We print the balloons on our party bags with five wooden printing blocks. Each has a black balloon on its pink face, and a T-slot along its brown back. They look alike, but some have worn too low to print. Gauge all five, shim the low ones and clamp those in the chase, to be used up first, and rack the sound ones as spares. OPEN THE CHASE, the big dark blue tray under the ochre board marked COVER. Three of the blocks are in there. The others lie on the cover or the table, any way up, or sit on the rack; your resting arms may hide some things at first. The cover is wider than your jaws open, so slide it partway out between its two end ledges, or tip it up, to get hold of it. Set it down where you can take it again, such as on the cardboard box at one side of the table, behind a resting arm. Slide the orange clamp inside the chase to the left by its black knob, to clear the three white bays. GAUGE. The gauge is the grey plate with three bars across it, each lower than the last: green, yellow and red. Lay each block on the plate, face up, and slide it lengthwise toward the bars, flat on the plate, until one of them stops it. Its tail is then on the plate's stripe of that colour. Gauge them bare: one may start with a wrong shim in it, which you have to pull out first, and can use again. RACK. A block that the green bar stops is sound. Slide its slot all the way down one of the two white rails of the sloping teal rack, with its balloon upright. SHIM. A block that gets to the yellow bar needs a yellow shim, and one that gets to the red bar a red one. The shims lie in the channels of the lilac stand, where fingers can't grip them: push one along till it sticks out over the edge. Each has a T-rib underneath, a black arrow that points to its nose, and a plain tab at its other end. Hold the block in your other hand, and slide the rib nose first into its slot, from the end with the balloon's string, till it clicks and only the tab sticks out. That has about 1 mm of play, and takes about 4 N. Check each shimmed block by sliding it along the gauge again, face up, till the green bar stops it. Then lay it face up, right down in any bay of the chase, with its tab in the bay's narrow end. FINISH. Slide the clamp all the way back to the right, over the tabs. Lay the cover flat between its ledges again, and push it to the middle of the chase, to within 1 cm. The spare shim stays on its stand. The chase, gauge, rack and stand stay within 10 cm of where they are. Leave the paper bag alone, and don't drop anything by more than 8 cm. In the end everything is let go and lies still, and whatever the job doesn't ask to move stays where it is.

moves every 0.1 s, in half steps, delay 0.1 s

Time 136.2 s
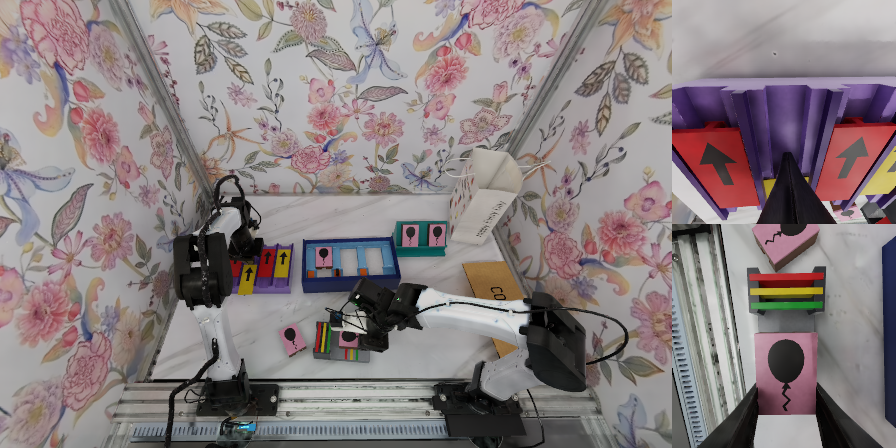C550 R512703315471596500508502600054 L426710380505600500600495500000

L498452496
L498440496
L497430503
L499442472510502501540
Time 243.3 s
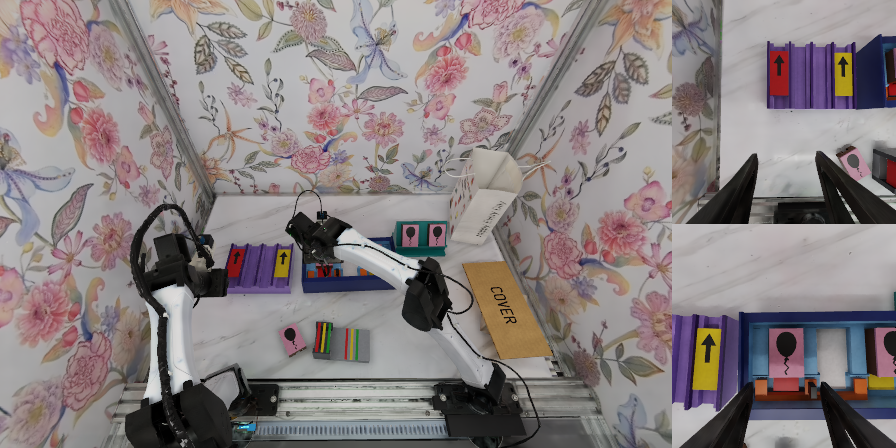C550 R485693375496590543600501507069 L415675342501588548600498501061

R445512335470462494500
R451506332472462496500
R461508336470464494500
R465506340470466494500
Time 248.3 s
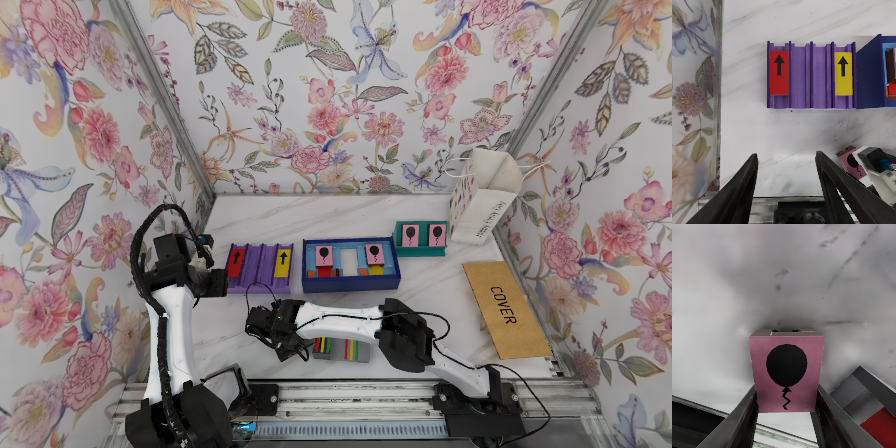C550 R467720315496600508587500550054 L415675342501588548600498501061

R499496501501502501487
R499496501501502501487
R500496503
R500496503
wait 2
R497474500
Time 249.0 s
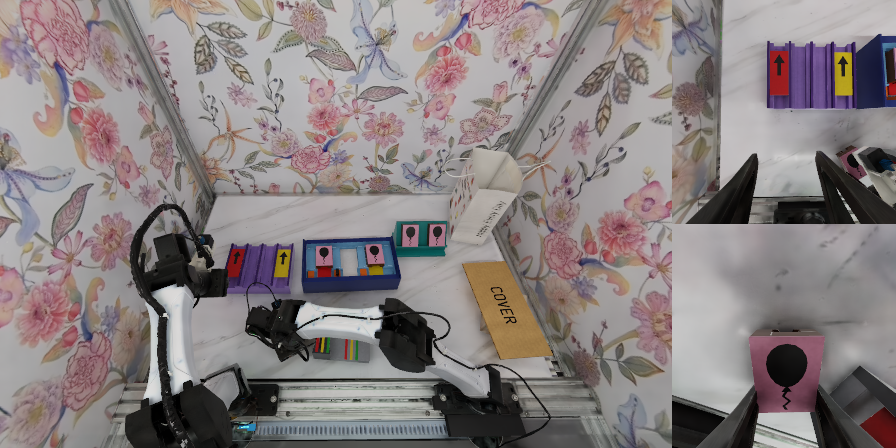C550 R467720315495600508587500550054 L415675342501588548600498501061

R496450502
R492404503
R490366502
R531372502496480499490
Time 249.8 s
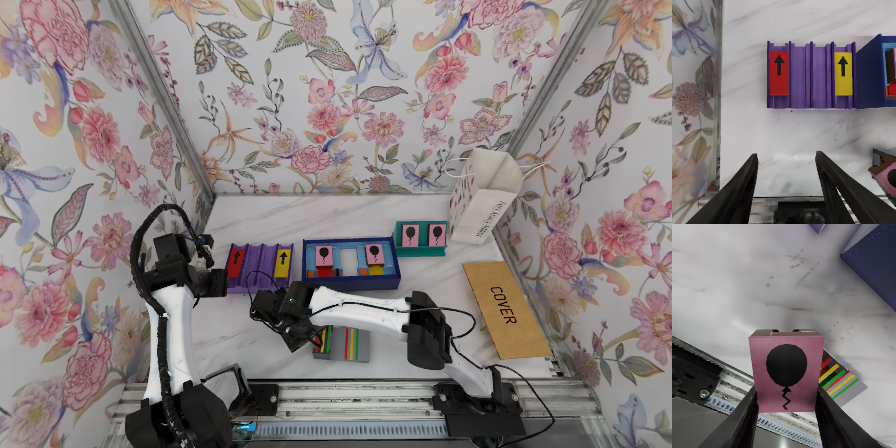C550 R479701316500600507577495564054 L415675342501588548600498501061

R632462499492394517490
R610482493494396521490
R597502486495400523490
R563518485495414520490
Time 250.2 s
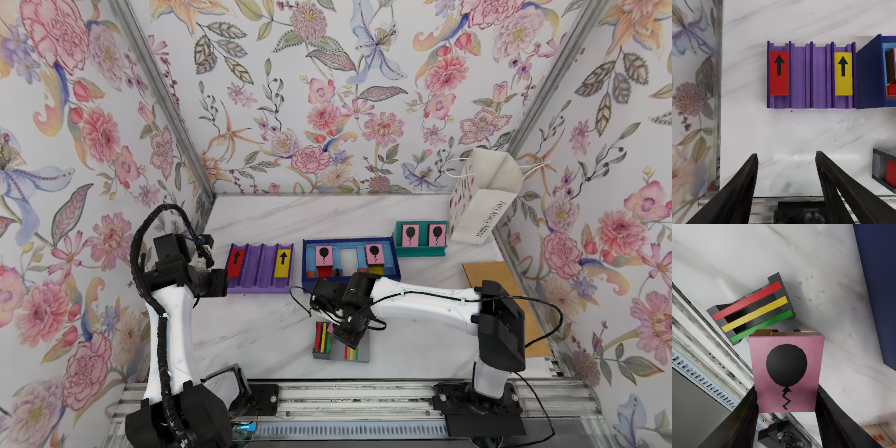C550 R509699317500600504542497591054 L415675342501588548600498501061

R535528486497426519490
R497512492497448519490
R480500492497466519490
R467496494495480517490
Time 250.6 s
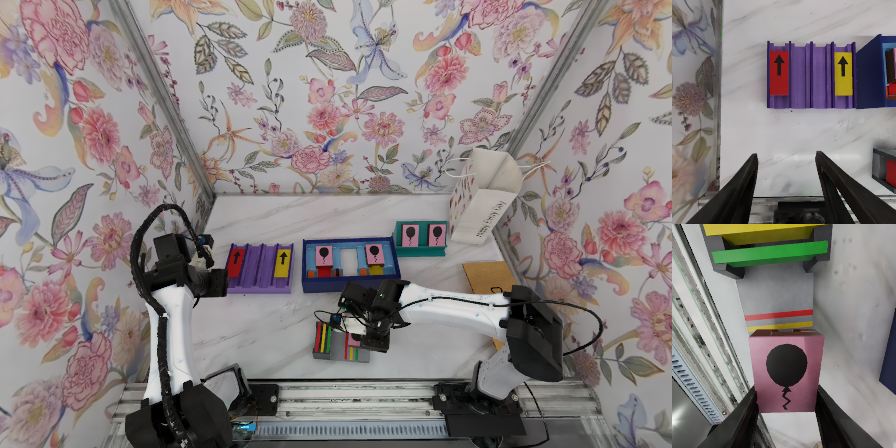C550 R520705315497600502514498599054 L415675342501588548600498501061

R467504494495488514490
R469518493493492513490
R468532490492492509490
R470534489490494507490
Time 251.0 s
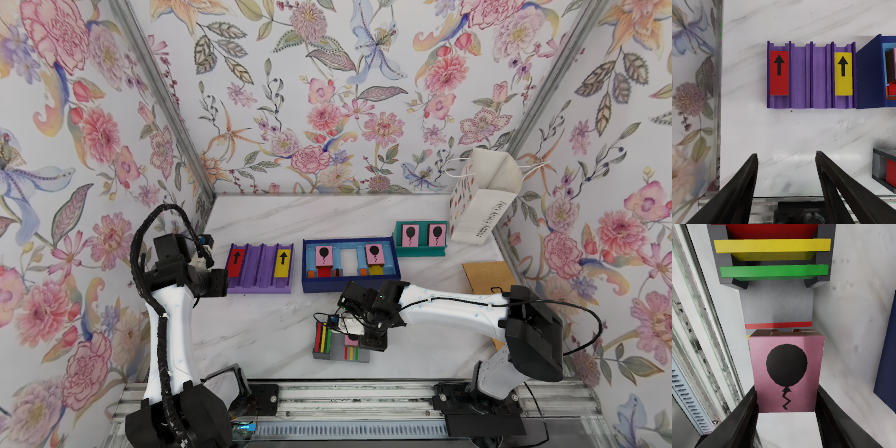C550 R517706316493600504510497599054 L415675342501588548600498501061

R470530489492494506490
R474516490492494509490
R478506488492494509490
R481502485492494506490
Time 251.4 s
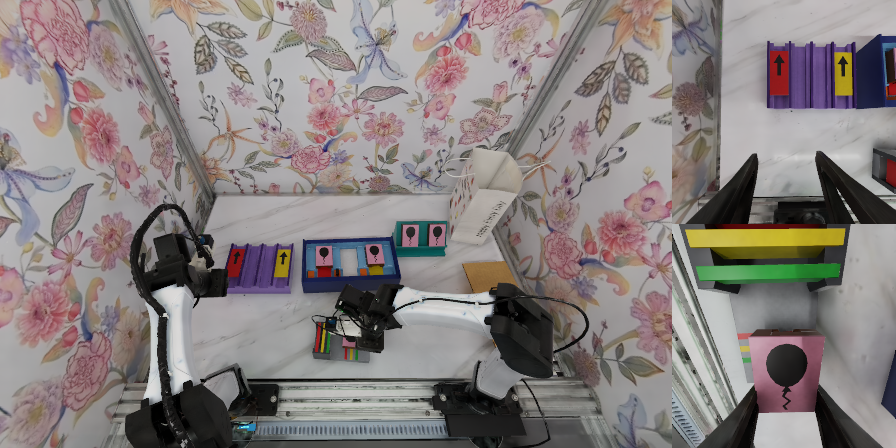C550 R516711317493600504510497599054 L415675342501588548600498501061

R484500485490494505490
R484500485490494505490
R484500485490494505490
R485498486493494505490
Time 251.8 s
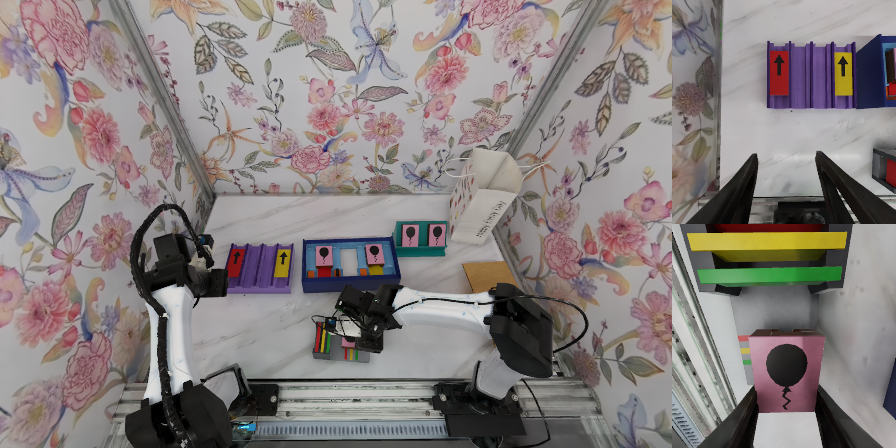C550 R515711317492600503509498600054 L415675342501588548600498501061

R487496491495496506490
R487494496
R492494500
R493494505
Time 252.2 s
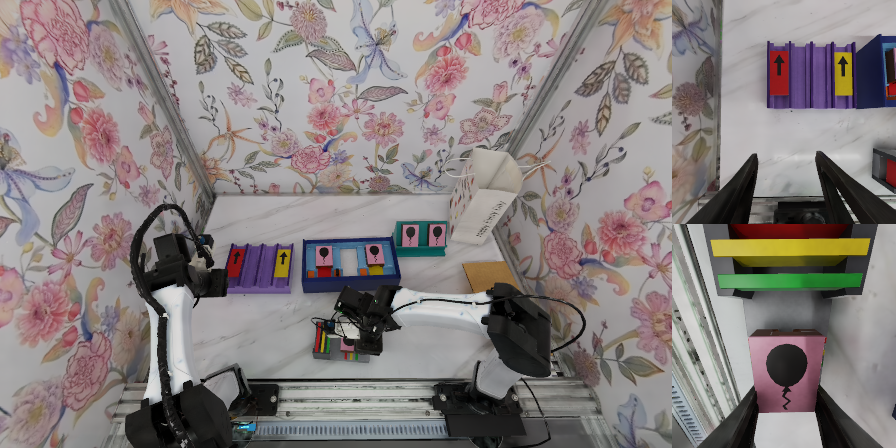C550 R514712315491600499507501600054 L415675342501588548600498501061

R496496504
R499496504
hold
hold
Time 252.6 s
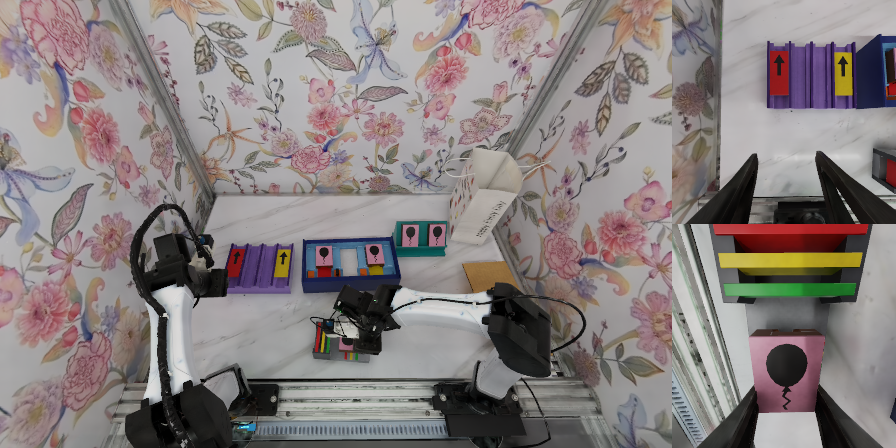C550 R513711315490599499507501600054 L415675342501588548600498501061

hold
R493510505501502499490
R486520506503502497490
R486524506
R492522506
R497512503
R500506503
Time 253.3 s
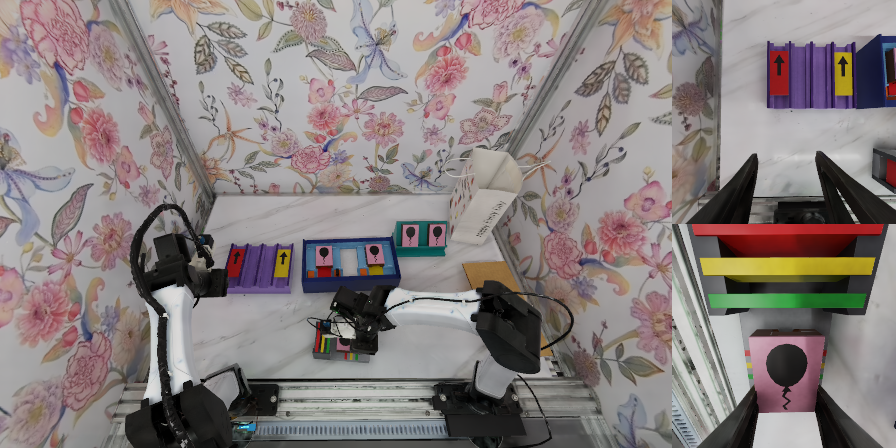C550 R511714316490600499507502600054 L415675342501588548600498501061

R494506503
R487506502
R476504502
R468502503
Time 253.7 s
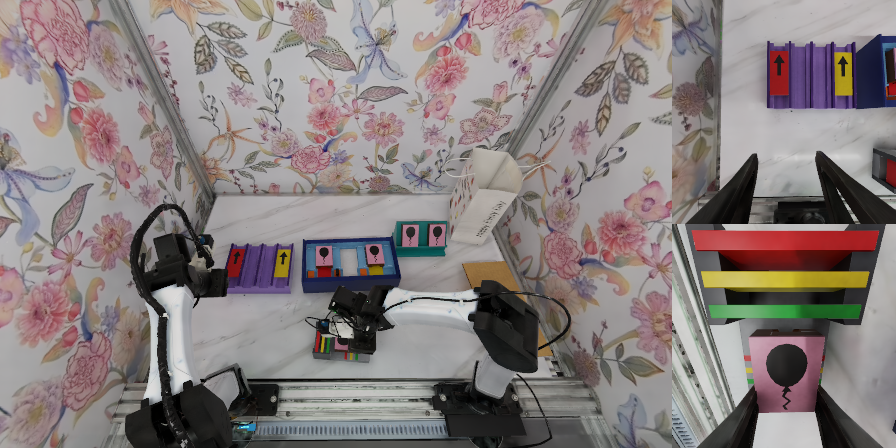C550 R510714316490599499506501600054 L415675342501588548600498501061

R470502503
R476504502501504493490
R472502501
R477500501
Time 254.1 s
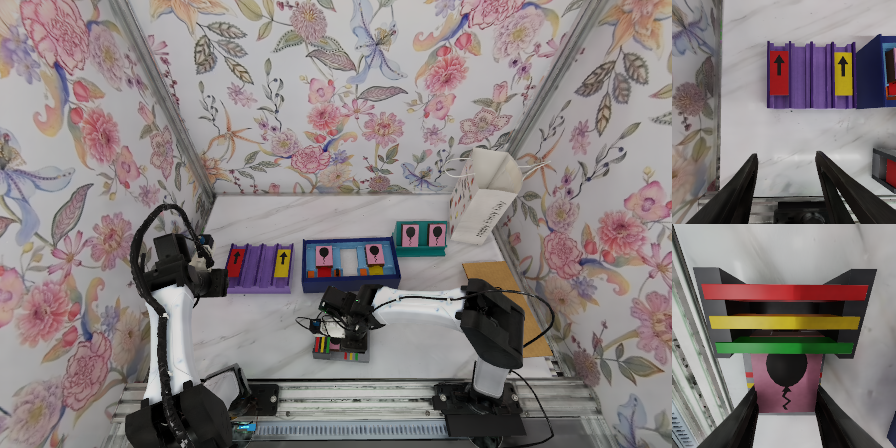C550 R504714317490600500506501600054 L415675342501588548600498501061

R490502499
R489502500
R489502500
R489502500
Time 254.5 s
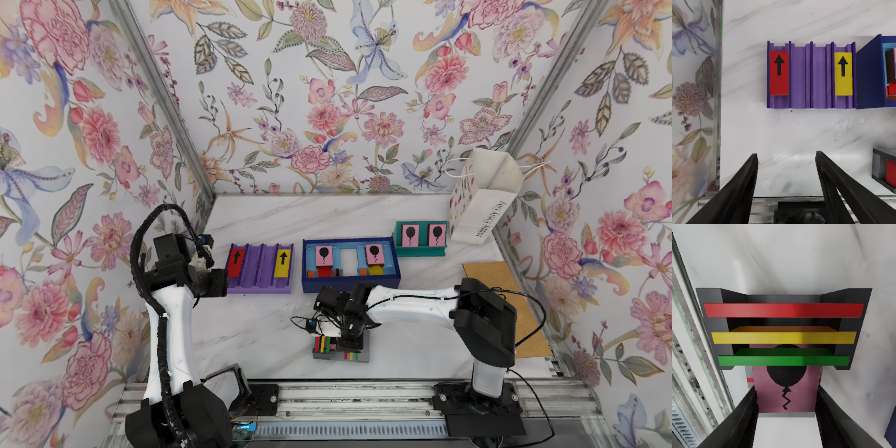C550 R503714317493600499506501600054 L415675342501588548600498501061

R489502500
R489502500
R489502500
R489502500
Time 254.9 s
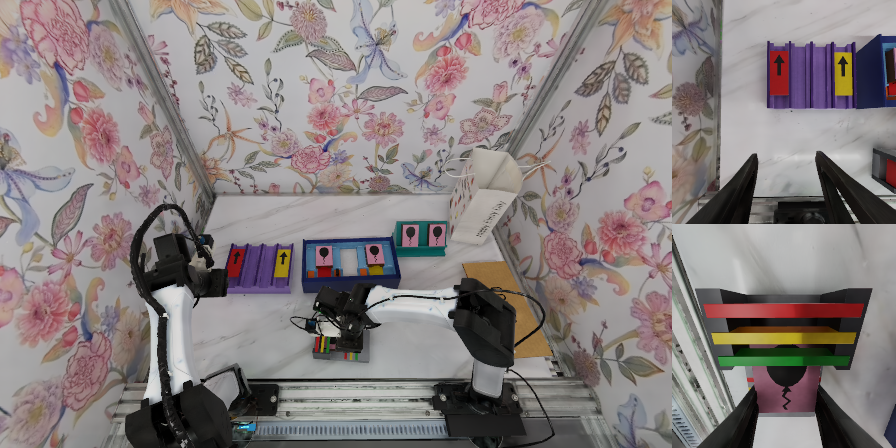C550 R503714317493600499507501600054 L415675342501588548600498501061

R489502500
R490502502
R490502502
R490502502
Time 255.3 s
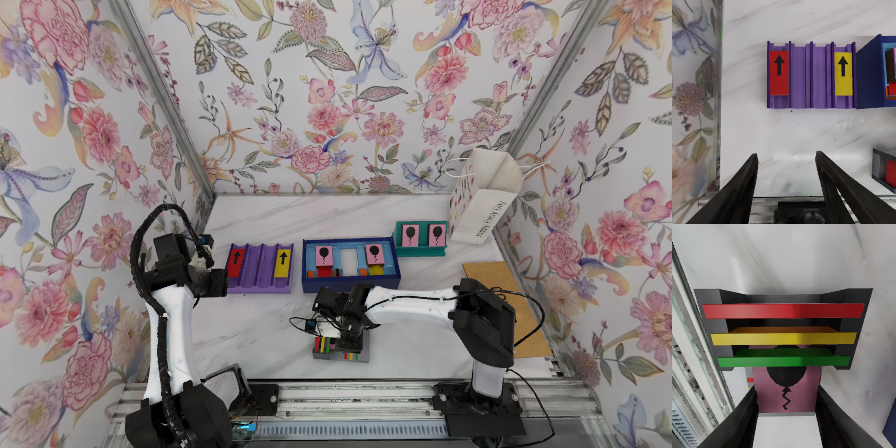C550 R503714317494600500507500600054 L415675342501588548600498501061

R503502500 L515504528494500497460
R518502498 L531508555490502493460
R537504496 L551516598480502492460
R555502493 L562522622476498491477
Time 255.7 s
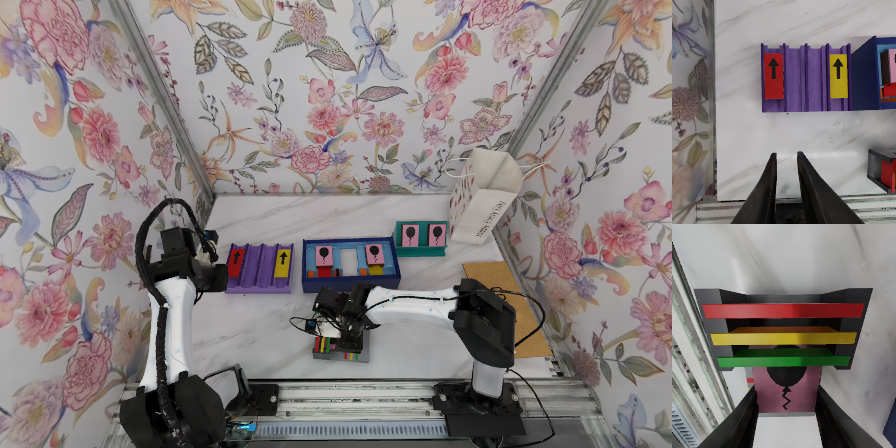C550 R503714317493600501507500600054 L419676347504589544600496498016

R563500493 L568528636473494494490
R566500490497500494490 L569534632473490497500
R565500492497500489490 L573540624472490501500
R560500490498498487490 L575548613469490504500
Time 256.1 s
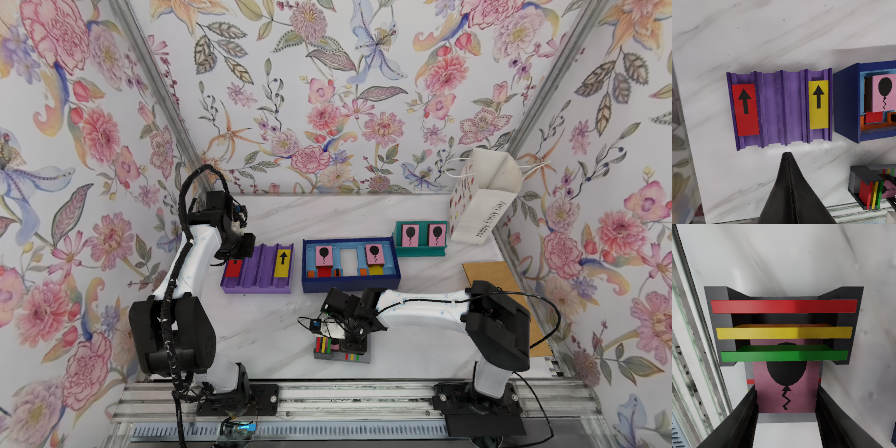C550 R504714316485599502508499600054 L431680371509594532600492495000

R559476492497498486490 L581558604468490508500
R558450493498498487490 L582566594466492510500
R554436495498498487490 L568578565462492511500
R544424500500498492490 L550586540459492512500
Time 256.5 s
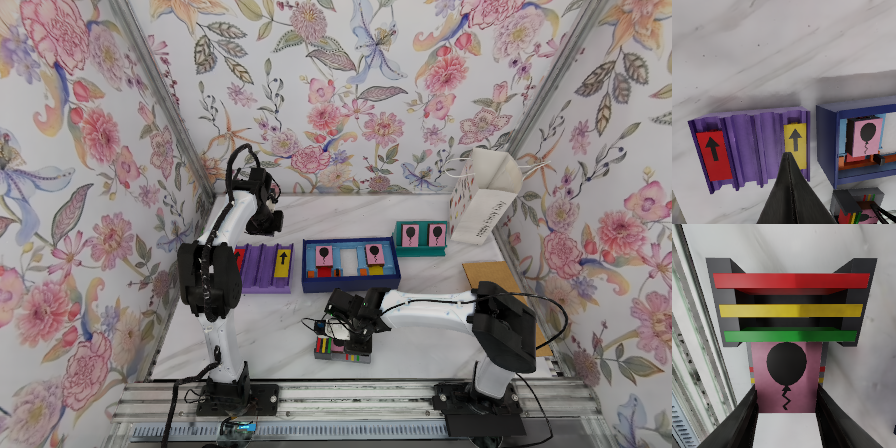C550 R508712315489599500508501600054 L447687393509597522600492495000

R537440501501498493490 L520582502458492510500
R542468498500498492490 L503572479461494510500
R542486498500498489490 L491548465468496508500
R540490498500498489490 L492530468476496508500
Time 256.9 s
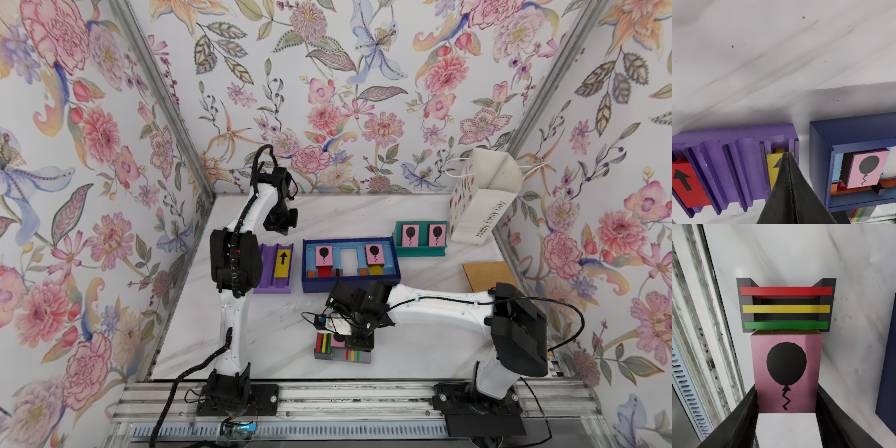C550 R508705315487599501508500600054 L453697400507599510600494497000

R538490500500498492490 L490520475483496506500
R535490500500498492490 L492520479486496506500
R530490500501500493490 L494522480488498508500
R524496498500500494490 L492522482489498506500
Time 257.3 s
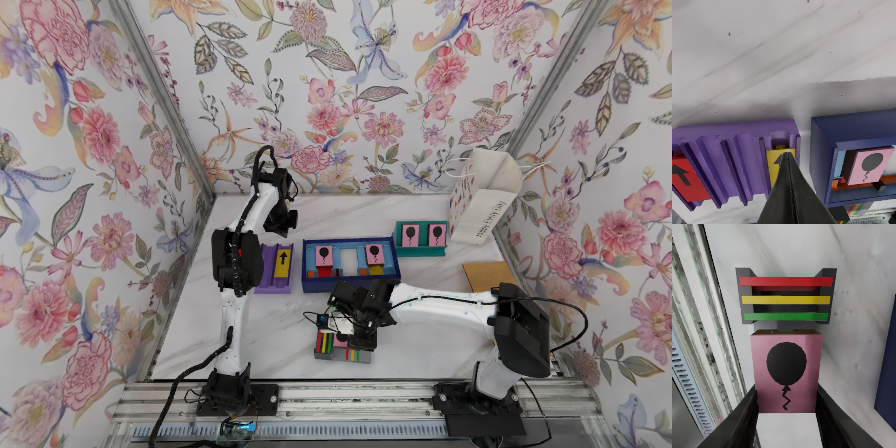C550 R510704316489599501507500600054 L453697398506600506600494498000

R517502496 L494520486490498505500
R511506497 L497518489492498503500
R507506498 L498514490494500503500
R501504499 L500506494
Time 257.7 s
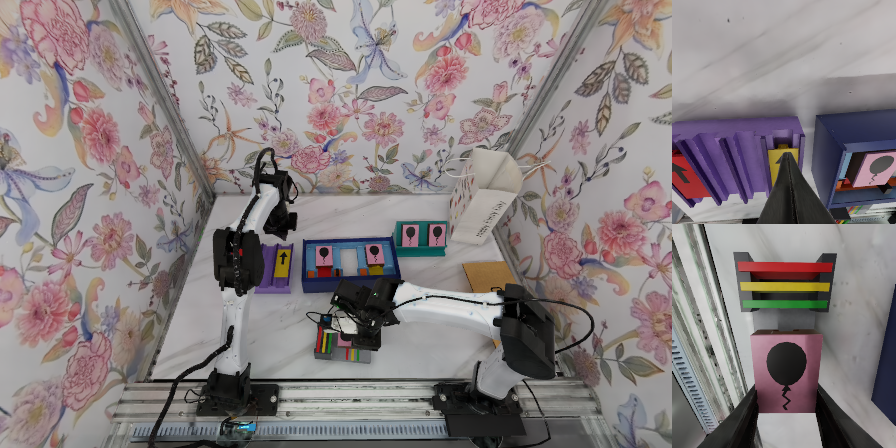C550 R512703315491600501507500600054 L452699397504600502600496499000

hold
hold
hold
hold
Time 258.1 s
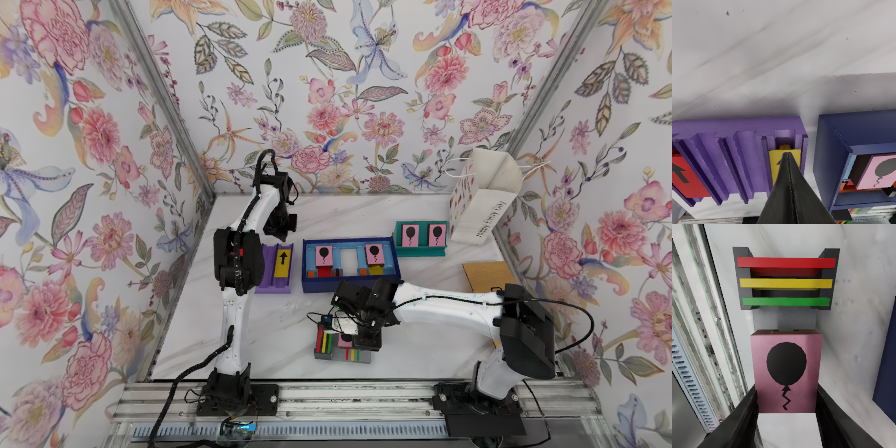C550 R513704315491600501507500600054 L451700396503600501600497499000

L501496501
L500494503
L500494503
L500492503
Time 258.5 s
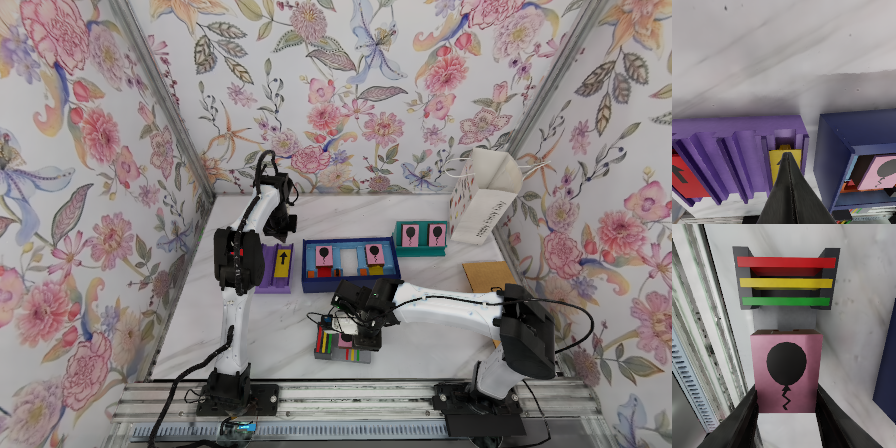C550 R513704315491600501507500600054 L451700396503600500600497499000

L502492504
L500504503
L499516501
L499530499500500500500
L499532501
L499522507507498498500
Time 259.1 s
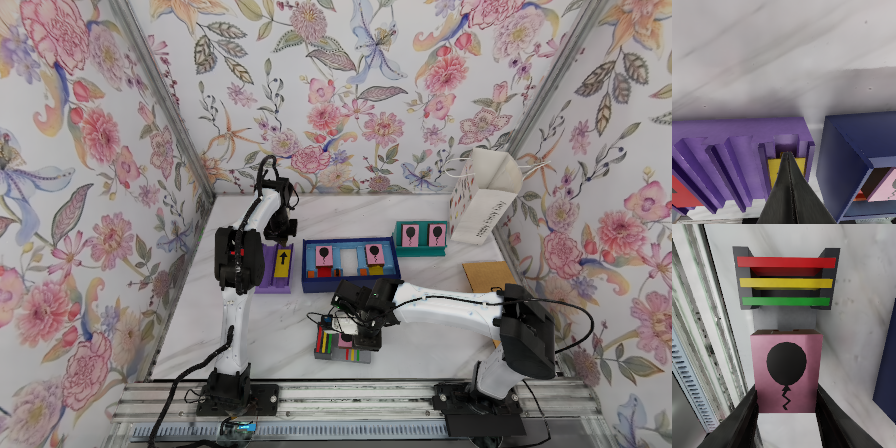C550 R513704315491600501507500600054 L451705395503600498600497499000

L499518510507498498500
L500502511507500498500
L501490514508500500500
L500490503506500500500
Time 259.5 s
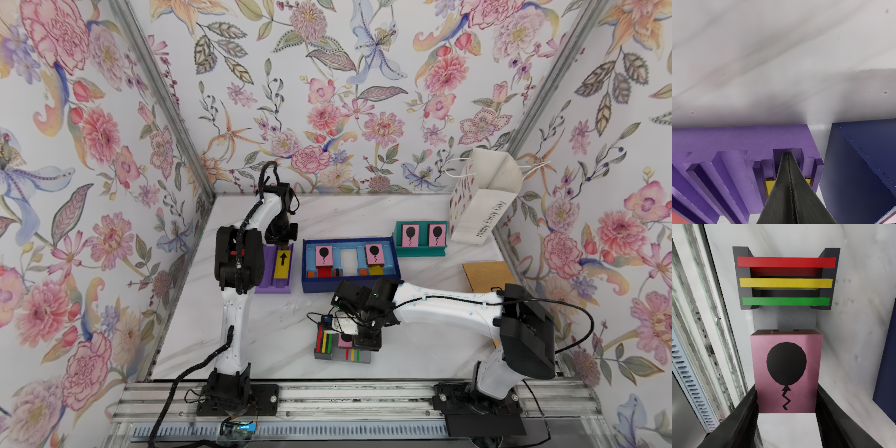C550 R513704315491600501507500600054 L451710395503600498600497499000

L501490493
L500490473
L500490456
L498490443
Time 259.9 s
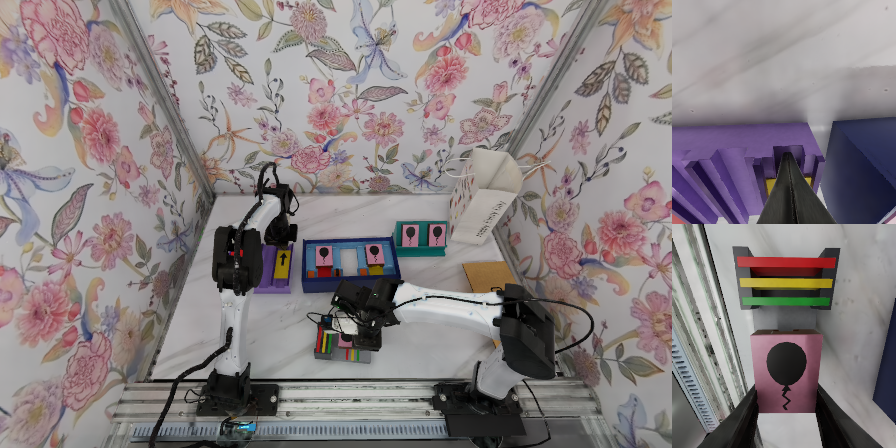C550 R513704315491600501507500600054 L451710393503600500600497499000

L499492442
L504492452
L505492459507498498500
L507490471507498498500
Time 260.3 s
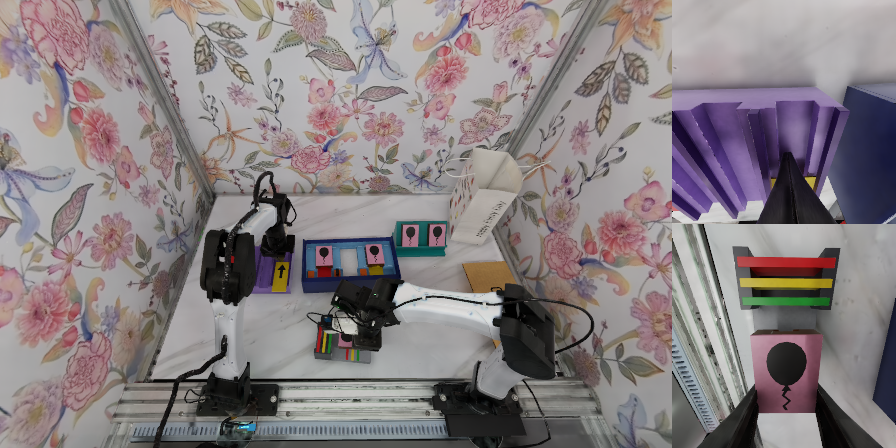C550 R513704315491600501507500600054 L450710382503600498600497499000

L505492477507498498500
L504490493507498498500
L506490500
L505470510
